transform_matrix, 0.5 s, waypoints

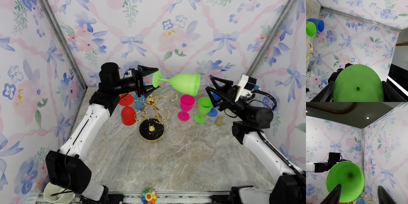R 320 -148 467, 42 78 45, 89 -46 -4, 59. L 385 59 435, 36 -93 -4, 24 5 97, 74. Camera -110 62 902, 62 1 -78, 1 -100 -1
right matrix: -0.179 0.889 0.421 0.320 -0.419 -0.456 0.785 -0.148 0.890 -0.036 0.455 0.467; gripper: 0.059
left matrix: 0.902 0.241 0.358 0.385 0.356 0.054 -0.933 0.059 -0.244 0.969 -0.037 0.435; gripper: 0.074

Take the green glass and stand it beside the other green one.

right matrix: -0.203 0.886 0.417 0.320 -0.416 -0.463 0.783 -0.148 0.886 -0.015 0.463 0.468; gripper: 0.060
left matrix: 0.903 0.245 0.353 0.382 0.351 0.050 -0.935 0.060 -0.246 0.968 -0.041 0.435; gripper: 0.064
